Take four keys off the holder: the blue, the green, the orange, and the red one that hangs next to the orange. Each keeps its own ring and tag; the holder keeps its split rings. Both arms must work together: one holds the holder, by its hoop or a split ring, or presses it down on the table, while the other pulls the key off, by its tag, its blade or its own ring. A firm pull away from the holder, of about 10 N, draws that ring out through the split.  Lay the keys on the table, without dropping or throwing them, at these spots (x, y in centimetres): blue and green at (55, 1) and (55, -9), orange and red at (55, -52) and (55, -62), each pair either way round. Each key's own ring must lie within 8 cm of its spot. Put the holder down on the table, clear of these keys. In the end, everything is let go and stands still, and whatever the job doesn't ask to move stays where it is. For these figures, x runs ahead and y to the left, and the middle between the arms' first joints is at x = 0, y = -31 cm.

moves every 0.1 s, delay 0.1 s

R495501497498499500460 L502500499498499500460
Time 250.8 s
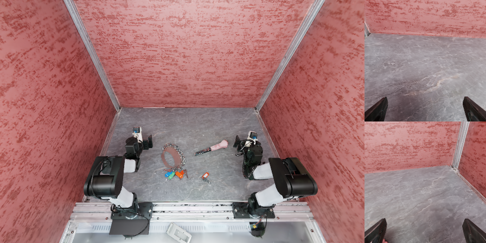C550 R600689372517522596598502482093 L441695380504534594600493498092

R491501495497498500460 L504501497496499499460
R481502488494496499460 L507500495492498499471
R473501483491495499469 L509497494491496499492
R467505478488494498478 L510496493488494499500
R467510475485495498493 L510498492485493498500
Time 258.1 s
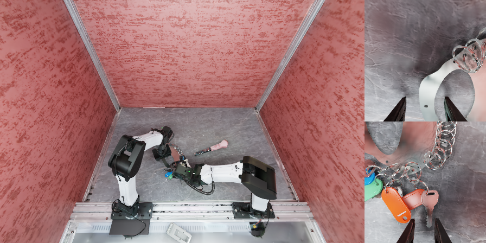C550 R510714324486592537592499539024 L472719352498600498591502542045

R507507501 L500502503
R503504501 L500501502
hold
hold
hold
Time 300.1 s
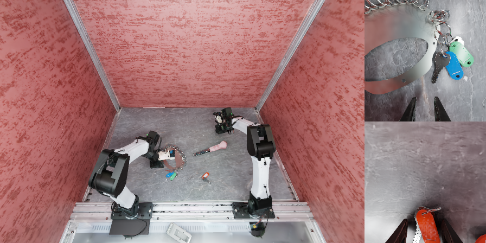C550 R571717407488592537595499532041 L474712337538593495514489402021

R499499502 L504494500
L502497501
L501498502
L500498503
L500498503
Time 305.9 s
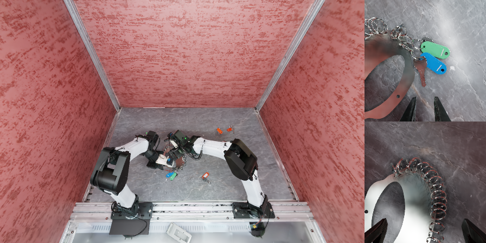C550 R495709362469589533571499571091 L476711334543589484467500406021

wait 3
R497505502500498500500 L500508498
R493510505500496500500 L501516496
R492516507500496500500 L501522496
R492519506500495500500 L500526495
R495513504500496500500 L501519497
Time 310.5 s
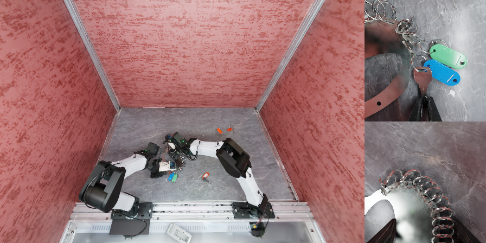C550 R490717365463587533567500574068 L478717328547588508509504400007

R506504496498500497490 L483494480496480502494
R507505496498499496490 L481495478495481503494
R509505498499499495490 L479497476494482504494
R511506500500499494490 L478493476493483504494
R514506503501499493490 L478490477493485505494
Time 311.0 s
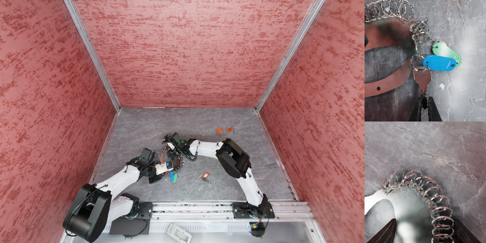C550 R487716362459586530568506573068 L475713324548586520530505405007

R517507505502499492490 L481493480493489506494
R516506506501500493490 L486490488495493505494
R515506506501502494490 L491488496498495503494
R514505505500502495490 L492485501500497503494
R512505503500503495490 L494482505502497502494
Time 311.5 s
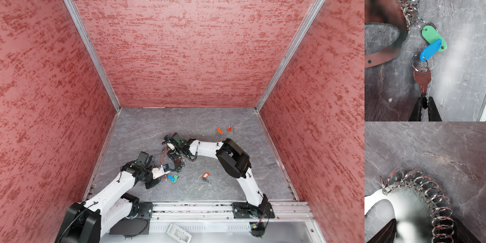C550 R488717363462587531565502576068 L471711316543589514536497407007

R510505503499503496490 L496480509504498502494
R509504502499503497490 L497479510505498501494
R509504502499503497490 L497480511505498501494
R508504502499503497490 L497482510505498500494
R508504502499503497490 L498484511505498500494
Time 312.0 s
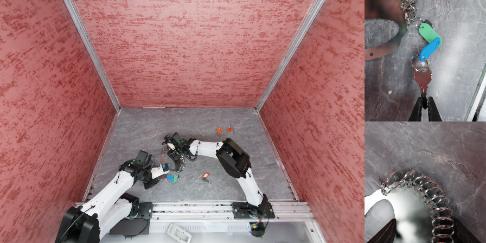C550 R489717363463587531565501576068 L470708315542590513537496407007

R508504502499503497490 L498485511506499500494
R508504501499503497490 L499485511506499500494
R508504502499503497490 L499486512506499500494
R508504502499503497490 L500486512507499500494
R508504502499503498490 L500487513507499500494
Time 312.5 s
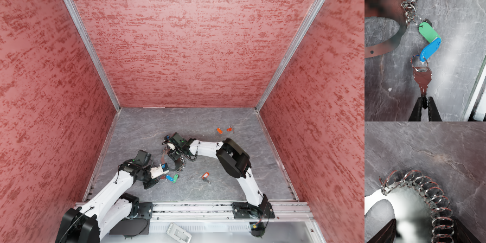C550 R489717363463587531565501576068 L470707315542590512538495408007

R508504501499503497490 L500487513507499500494
R508504501499503497490 L500489511506499500494
R508504502499503497490 L499494507503499500494
R508504502499503497490 L499498503
R508504501499503498490 L499500502
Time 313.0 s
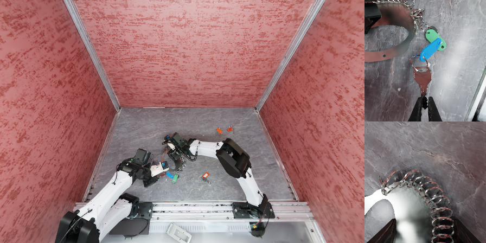C550 R489717363463587531565501576068 L470704318542589517539500408007

R508504501499503498490
R508504501499503497490
R508504501499503497490
R508504502499503497490
R508504502499503498490
R508504501499503498490
R508504501499503497490
R508504501499503497490
R508504501499503497490
R508504501499503498490
R508504501499503498490
R508504502499503498490
R508504501499503497490
R508504501499503497490
R508504501499503498490
R508504501499503498490
R508504501499503497490
R508504501499503497490
R508504501499503498490
R508504501499503498490
R508504501499503497490
R508504501499503497490
R508504501499503498490
R508504501499503498490
R508504501499503497490
R508504501499503497490
R508504501499503498490 L497498503
R508504501499503498490 L494497507
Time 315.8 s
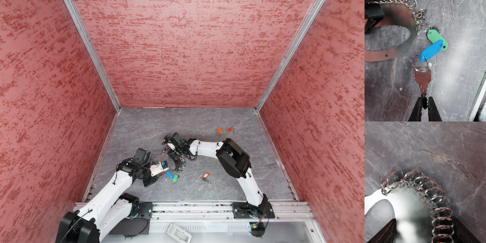C550 R489717363463587531565501576068 L469704319542589518539501408007

R508504501499503497490 L488495517500498500494
R508504501499503497490 L484496522500497500494
R508504501499503498490 L483498529500492500494
R508504501499503498490 L485500533500489499494
R508504501499503497490 L487501537501487499494
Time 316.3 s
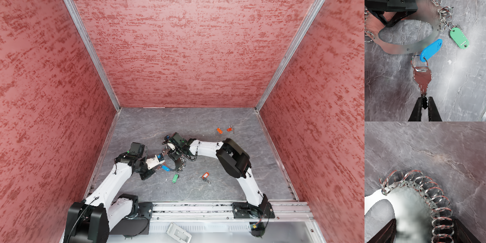C550 R489717363463587531565501576068 L463703329539590521549500413007

R508504501499503498490 L487501542501484499494
R508504502499503498490 L487502543502481499494
R508504501499503498490 L485502545502479500494
R508504501499503498490 L483502545502478500494
R508504501499503497490 L482502547501477501494
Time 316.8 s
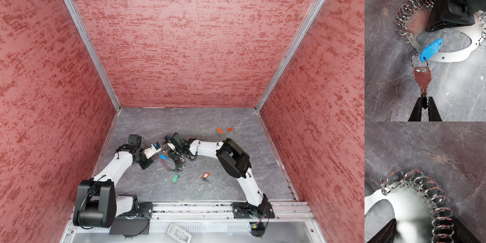C550 R489717363463587531565501576068 L458704345535589529566499425007

R508504501499503497490 L481502547501477501494
R508504501499503497490 L481503546501476501494
R508504501499503498490 L480503545501476501494
R508504501499503498490 L479503545501476501494
R508504501499503498490 L479503546501476501494
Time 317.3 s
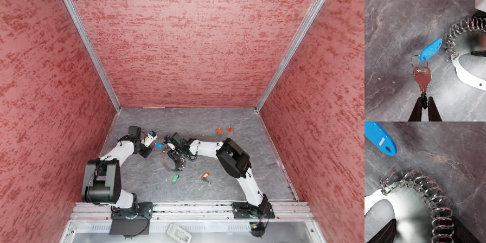C550 R489717363463587531565501576068 L452705363526589537583499444007

R508504501499503497490 L479503546501475501494
R508504501499503498490 L479503545501475502494
R508504501499503498490 L478504544501475502494
R508504501499503497490 L478504543501475502494
R508504501499503497490 L477504543501474501494
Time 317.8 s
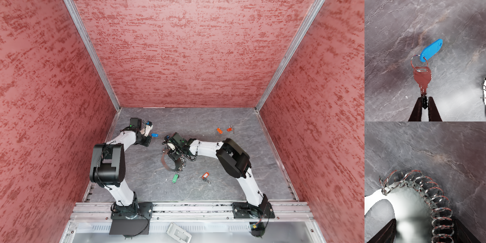C550 R489717363463587531565501576068 L446707381515589543594500467007

R508504501499503498490 L477504543501474501494
R508504501499503497490 L477504543501474501494
R508504501499503497490 L478507540500477502494
R508504501499503498490 L480511536500479502494
R508504501499503498490 L484511522499484502494
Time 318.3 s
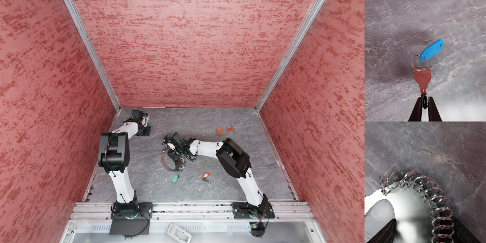C550 R489717363463587531565501576068 L440708399505588548600499491007

R508504501499503497490 L488515514498489502494
R508504501499503497490 L490516511498492502494
R508504501499503498490 L491516513499494502494
R508504501499503498490 L492516511499494502494
R508504501499503497490 L492513509500495503494
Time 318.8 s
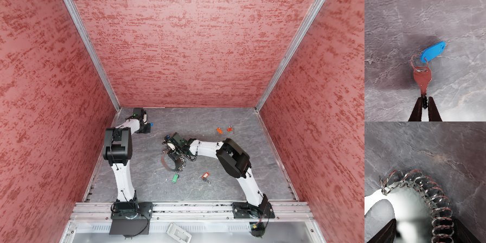C550 R489717363463587531565501576068 L438713405502588547600498499007

R508504501499503497490 L494513506499496503494
R508504501499503498490 L495515503499497503494
R508504501499503498490 L495516501498497502494
R508504501499503498490 L495516501498497502494
R508504501499503498490 L495513501499497502494
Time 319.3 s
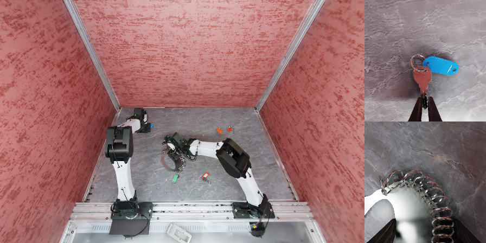C550 R489717363463587531565501576068 L438717407501589546600499500007

R508504501499503497490 L495508503500497502494
R508504501499503498490 L495504503501497502524
R508504501499503498490 L495503503501497502524
R508504501499503498490 L496503502501497502518
R508504501499503497490 L496504501500497502500
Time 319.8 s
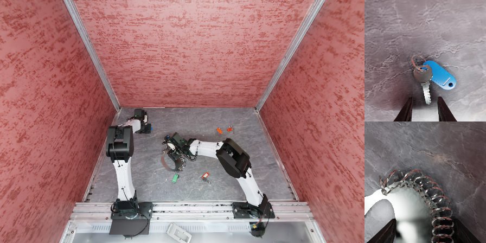C550 R489717363463587531565501576068 L438718407501589546600499500030

R508504501499503497490 L496504501500497502500
R508504501499503498490 L496504500500497502500
R508504501499503498490 L497503500
R508504501499503498490 L498502500
R508504501499503497490 L499502499
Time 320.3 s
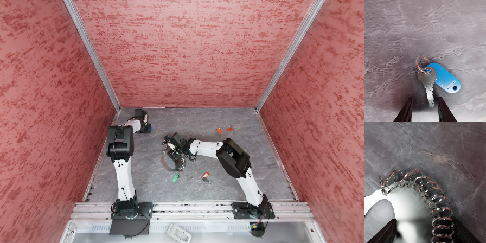C550 R489717363463587531565501576068 L436719408499588547600500503030

R508504501499503498490 L500502498
R508504501499503498490 L501502498
R508504501499503497490 L501502497
R508504501499503498490 L501502497
R508504501499503498490 L501502498
R508504501499503498490 L501502498
R508504501499502498490 L501502498
R508504501499503497490 L500502497
R508504501499503498490 L500502498
R508504501499503498490
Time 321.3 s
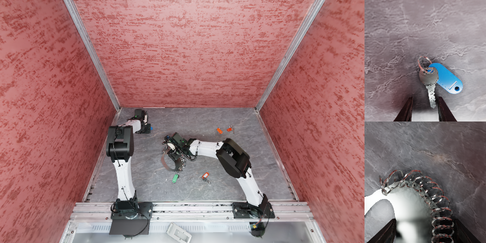C550 R489717363463587531565501576068 L436720407498589546600501503030

R508504501499502498490
R508504501499503497490
R508504501499503497490 L501493497
R508504501499503498490 L501487494
R508504501499503498490 L503478484500501500500
R508504501499503498490 L506467476500502500500
R508504501499502497490 L511465467500504500500
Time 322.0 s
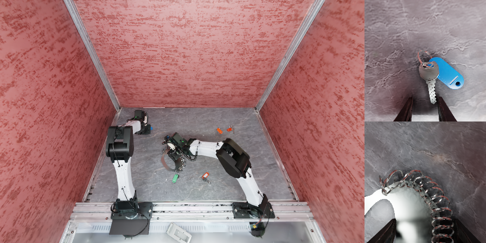C550 R489717363463587531565501576068 L436719403498590544600501503030

R508504501499502497490 L516466465502505500500
R508504501499503498490 L521476461501506500500
R508504501499503498490 L524484459501507500500
R508504501499503498490 L523486462502507500500
R508504501499502497490 L522484465503507500500
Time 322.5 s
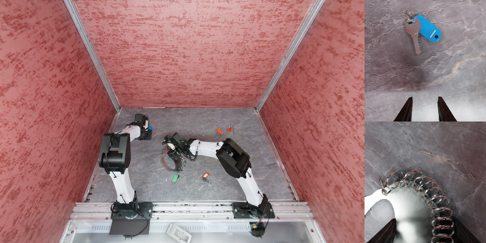C550 R489717363463587531565501576068 L443714386501591542600501497030

R507504501499502498490 L522481468504507500500
R508504501499503498490 L522481469505507500500
R508504501499503498490 L522483467504507500500
R507504501499503498490 L521485466504506500500
R508504501499502497490 L521486465503506500500
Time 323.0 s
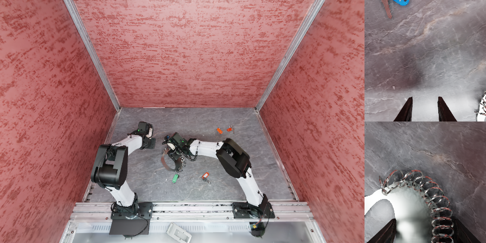C550 R489717363463587531565501576068 L452710371505590543599501487030

R508504501499502497490 L520487464503505500500
R507504501499502498490 L519488464502504500500
R507504501499503498490 L518490462501504500500
R507504501499503498490 L517492460500503500500
R507504501499503498490 L517494458500503501500
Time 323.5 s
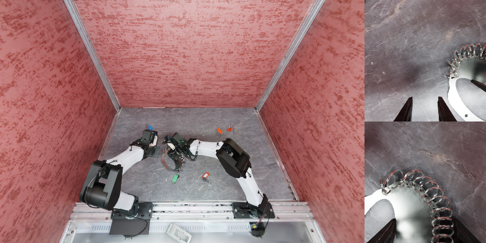C550 R489717363463587531565501576068 L461707356510589545598501478030

R507504501499502497490 L516494457499503501507
R507504501499502497490 L516495457499503501507
R507504501499502497490 L516497458498502501500
R507504501499503498490 L516500459498502502500
R507504501499503498490 L517503460498502502500
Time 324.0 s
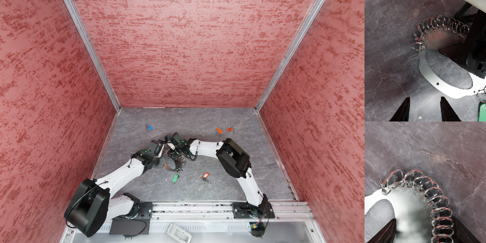C550 R489717363463587531565501576068 L472705340515588545595500469036

R507504501499502498490 L517505462498501502500
R507504501499502498490 L518505463498500502500
R507504501499502498490 L518504465499499502500
R507504501499502498490 L509502477500497502500
R507504501499502498490 L506503482500496502500
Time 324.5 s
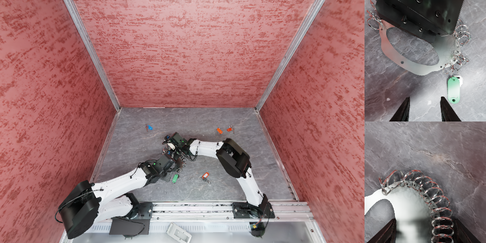C550 R489717363463587531565501576068 L483707325519589542591500459036

R507504501499503498490 L506504485500496502500
R507504501499502498490 L509505483500498503500
R507504501499502498490 L504504488500498503500
R507504500499502498490 L503502494501496502500
R507504501499502498490 L503501497502496501500
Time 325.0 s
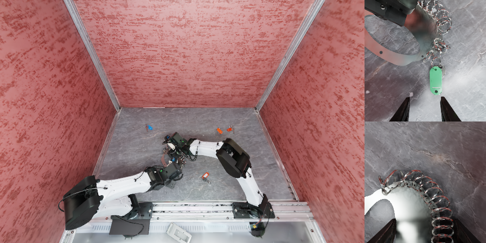C550 R489717363463587531565501576068 L487709320518589541592500460036

R507504501499502498490 L506502497502497501500
R507504500499502498490 L507500498
R507504500499502498490 L507499500502498500500
R507504501499502498490 L508497501
R507504501499502498490 L508497501503498500500
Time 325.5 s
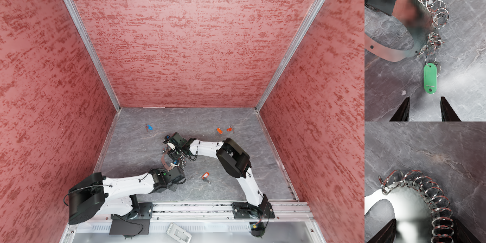C550 R489717363463587531565501576068 L489712317516590540592501461036

R507504500499502498490 L510495502503498499500
R507504501499502498490 L509493503503498499500
R507504501499502498490 L507492505503498499500
R507504501499502498490 L505491505503499499500
R507504500499502498490 L503492505503499499500
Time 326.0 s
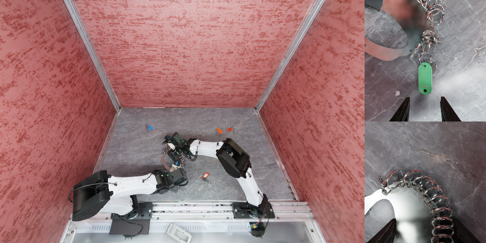C550 R489717363463587531565501576068 L491713317515590540592501461036

R507504500499502498490 L503492505503499499500
R507504500499502498490 L503492505503499499500
R507504500499502498490 L503493504
R507504500499502498490 L501495502
R507504500499502498490 L500497501
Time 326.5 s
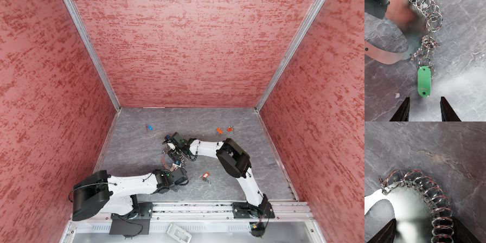C550 R489717363463587531565501576068 L492711318516589543593501462036

R507504501499502498490 L499498500
R507504501499502498490
R507504501499502498490
R507504500499502498490 L498501499
R507504500499502498490 L498501499
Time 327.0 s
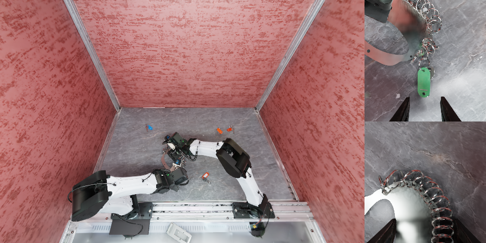C550 R489717363463587531565501576068 L492711318516589543593501462036

R507504500499502498490
R507504500499502498490
R507504501499502498490
R507504500499502498490
R507504500499502498490 L499508502
R507504500499502498490 L499515505
R507504500499502498490 L499516505
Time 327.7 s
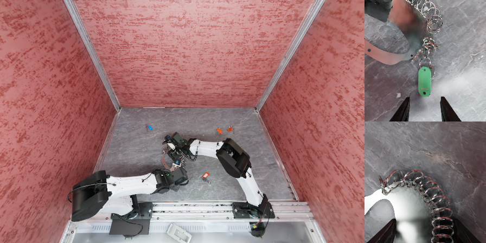C550 R489717363463587531565501576068 L492711318517589543593501462036

R507504500499502498490 L498520503
R507504500499502498490 L499519502
R507504500499502498490 L500519501
R507504500499502498490 L499516501
R507504500499502498490 L499515500
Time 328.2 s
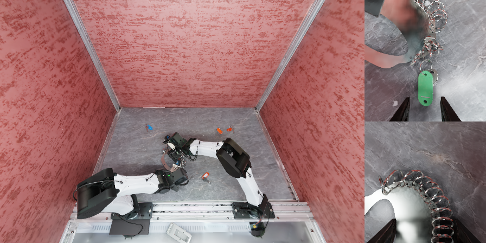C550 R489717363463587531565501576068 L492716319515589543593502463036

R507504500499502498490 L499514500
R507504500499502498490 L499515499
R507504500499502498490 L498515499
R507504500499502498490 L498515499
R507504500499502498490 L498513499
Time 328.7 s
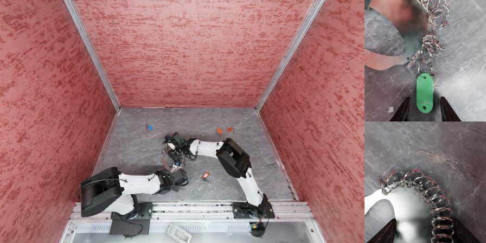C550 R489717363463587531565501576068 L492719320516588544593501463036

R507504501499502498490 L498510499
R507504500499502498490 L498508499
R507504500499502498490 L497507499
R507504500499502498490 L497508498
R507504500499502498490 L496508498
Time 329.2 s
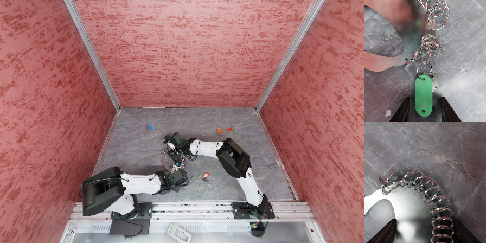C550 R489717363463587531565501576068 L492720320516588544593501463036

R507504501499502498490 L497507498
R507504500499502498490 L496507497
R507504500499502498490 L495507496498500502500
R507504501499502498490 L495507496497500502500
R507504500499502498490 L495507496497500502464
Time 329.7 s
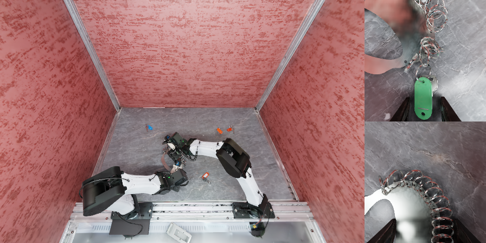C550 R489717363463587531565501576068 L493720320518588545593501462036

R507504500499502498490 L495507496497500502464
R507504500499502498490 L495507494497500503482
R507504500499502498490 L494508494497501503482
R507504500499502498490 L494507494497501503482
R506505500499502497490 L495504495497500503490
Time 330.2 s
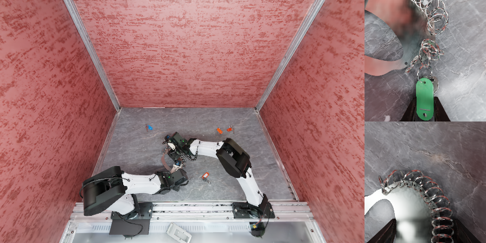C550 R489717363463587531565501576068 L493719321518587546593500463020

R506506500499502498490 L497500496496501503490
R506506500499502498490 L496497492496501503490
R506506500499502498490 L496494488496501503490
R506505500499502498490 L494493482497501503490
R506506500499502497490 L492491479498500502490
R506506500499502498490 L493489477
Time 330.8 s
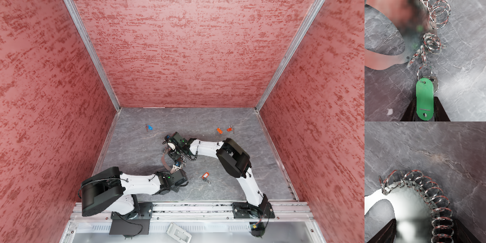C550 R489717363463587531565501576068 L491718319515588546593503464020

R506506500499502498490 L494490473
R506506500499502498490 L492490478
R506506500499502498490 L491490481499497500490
R506505500499502498490 L491485483500496500490
R506505500499502498490 L491480486501496500490
